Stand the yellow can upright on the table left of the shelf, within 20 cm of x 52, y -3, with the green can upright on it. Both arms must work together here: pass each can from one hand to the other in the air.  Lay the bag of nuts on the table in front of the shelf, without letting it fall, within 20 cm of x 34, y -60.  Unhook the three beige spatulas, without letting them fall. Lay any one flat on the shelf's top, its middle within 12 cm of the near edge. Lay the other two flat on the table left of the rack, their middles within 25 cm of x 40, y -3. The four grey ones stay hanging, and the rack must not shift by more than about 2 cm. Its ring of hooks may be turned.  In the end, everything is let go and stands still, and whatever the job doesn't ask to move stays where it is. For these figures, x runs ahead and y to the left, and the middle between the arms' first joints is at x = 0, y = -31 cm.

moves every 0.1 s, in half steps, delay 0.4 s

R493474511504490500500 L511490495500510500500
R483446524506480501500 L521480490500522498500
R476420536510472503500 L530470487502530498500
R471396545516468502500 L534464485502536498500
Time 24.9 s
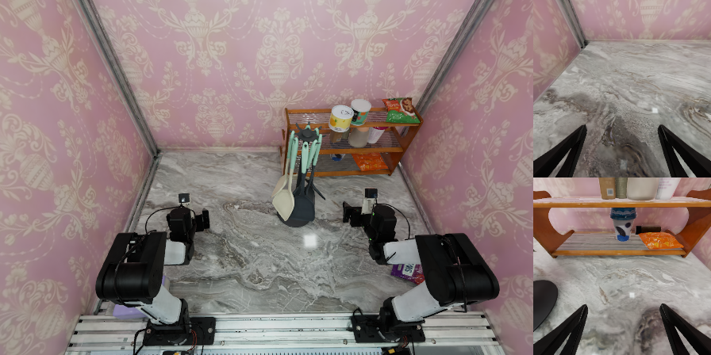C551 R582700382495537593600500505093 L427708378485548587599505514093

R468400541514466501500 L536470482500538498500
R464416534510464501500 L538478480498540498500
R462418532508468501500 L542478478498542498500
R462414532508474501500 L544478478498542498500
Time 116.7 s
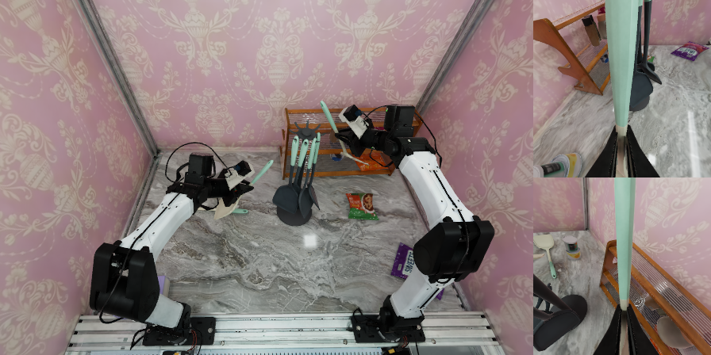C551 R554637406438541567559468574009 L485668374577550541537518409011

R522492518506526462492 L433572463495500544490
R520500520504524466492 L439564468496500540490
R522498522504522464492 L435568465496500542490
R528494523506522460492 L431570463495500544490
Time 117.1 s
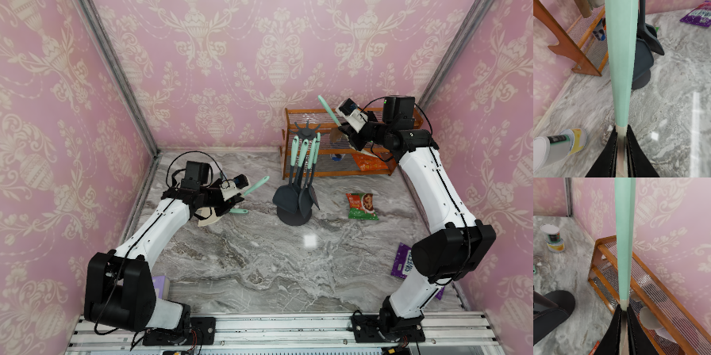C551 R556631407452545575561455565009 L477676369565563542534525409011

R524490521508520465492 L437564465494500538490
R526492525508518463492 L433564465494500540490
R527492529508516459492 L431566465495500544490
R525492531508512463492 L437562465496500540490
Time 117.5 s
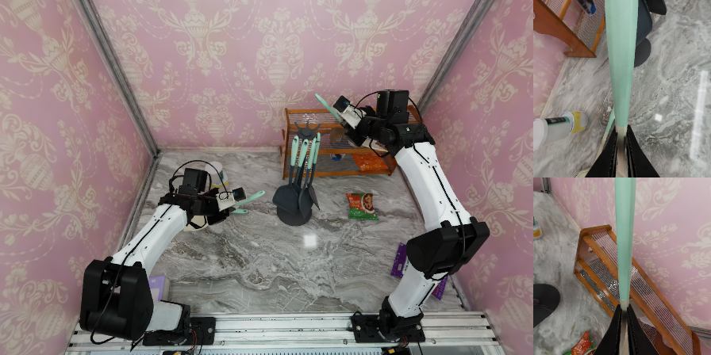C551 R558630411468549581559444558009 L470684365552575542527532409011

R525498535510508459492 L435564463496498542490
R526502537511504457492 L431564463495498544490
R523498535510502461492 L439556468496498540490
R524498545512496461492 L439558472498500540490
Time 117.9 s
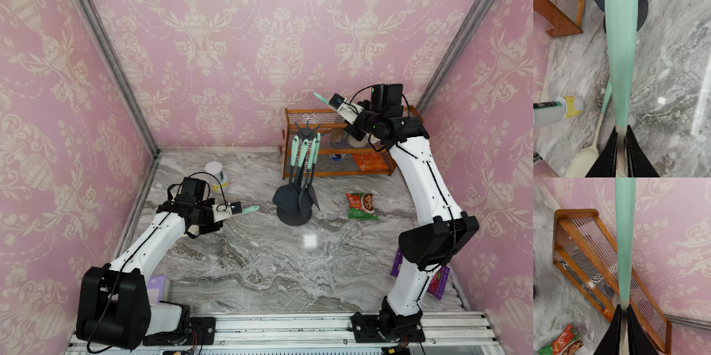C551 R562628416483550585552431551009 L461693360536583542520537409011

R527498553512490459492 L436562473500500540490
R525496549514490465492 L442558474498500536490
R530500559514486461492 L457560484499500526490
R533502566515482455492 L474558497502500518490
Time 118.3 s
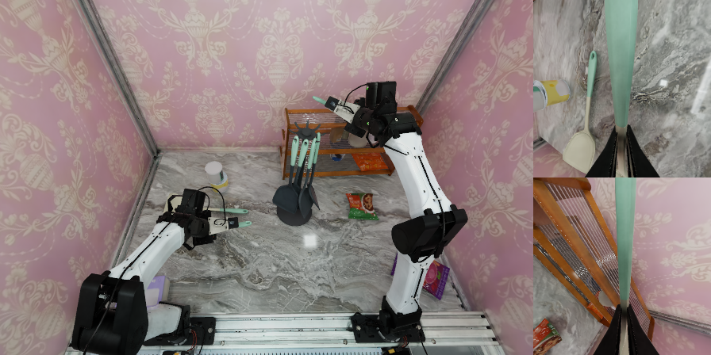C551 R565630421493550586538422549009 L453702354519589540513539409011

R528508577516478457492 L484556502501500510490
R522522579516478461492 L490550503499500506490
R508516555513484473492 L494532503
R498516542512488483492 L496520502
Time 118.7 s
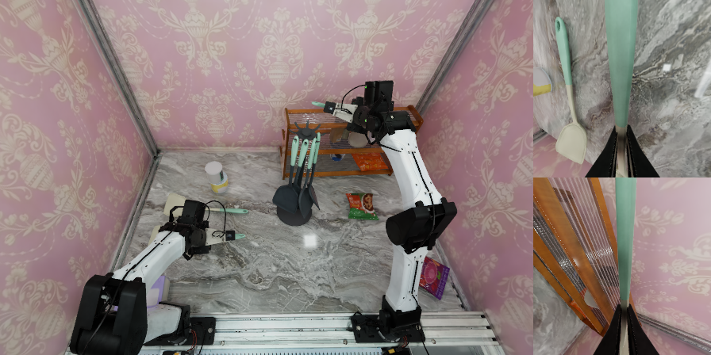C551 R569633429496550587520415549009 L446710350505591540506540409011

R490508535513492493492 L494516497
R491504527514496497492 L495516493494498501514
R492520521510498499492 L493518489492498503512
R495520514506498499492 L493520489492498503510
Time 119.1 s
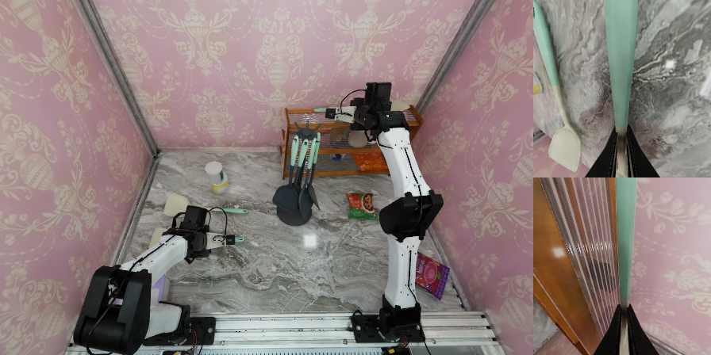C551 R574640439497549587501413549009 L445716350503591542505542409011

R495490506510498499492 L495516489492498501500
R496480498508500501518 L496490479494500501500
R496480496506500501518 L497464470
R497480494506500501515 L498434464
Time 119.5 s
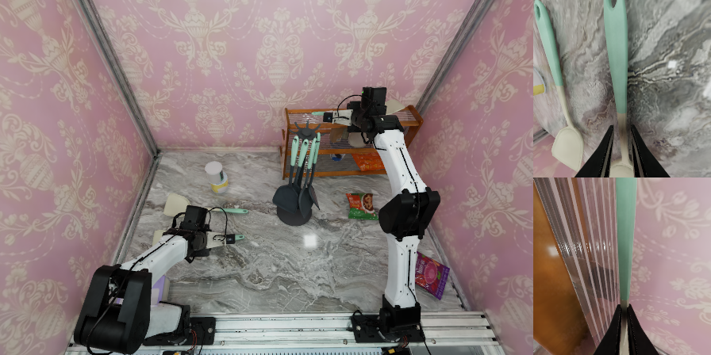C551 R573645443496547588497412547009 L445716351503590543504543410023

R497492490 L498414464
R497494490 L498434476
R500492476 L499436470494500499500
R502490464 L500436464490500501500
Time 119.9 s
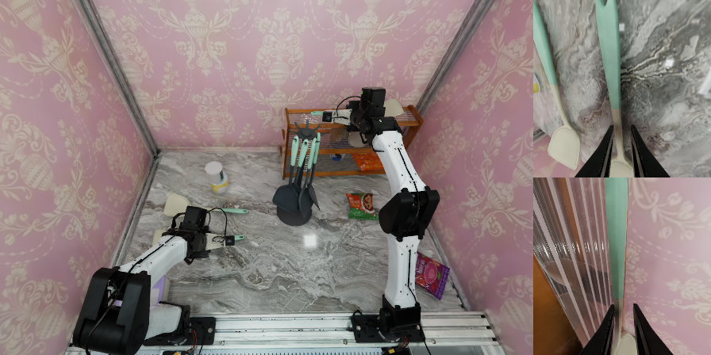C551 R573644445496543590497410543025 L444714349502591541504541409023

R504490466 L501438470494500499500
R503476456 L502454480
R501464448 L500482482494498499500
R502456440 L501492486492498499500
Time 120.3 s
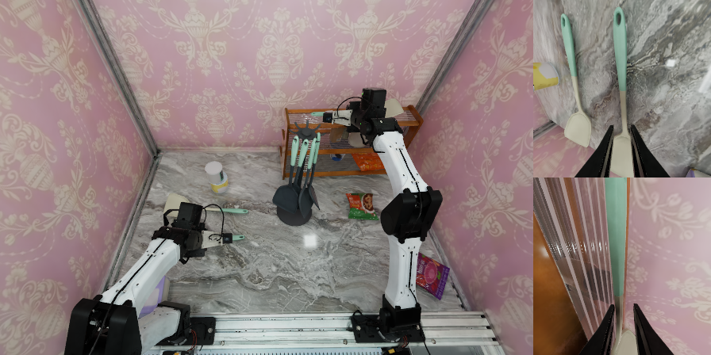C551 R573644442496544590497410544025 L443704346502591542504542409023

R502448446508502501500 L503490492
R500448458508502501500 L504488498
R498462466506502501500 L504486500
R497476474 L504488502
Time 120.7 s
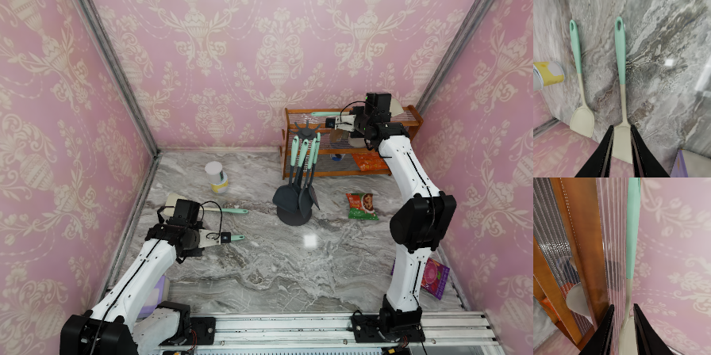C551 R574643434496547588497412547025 L443698343502591541504541409023

R497488476 L502494500
R496488479
R498490482
R498488482
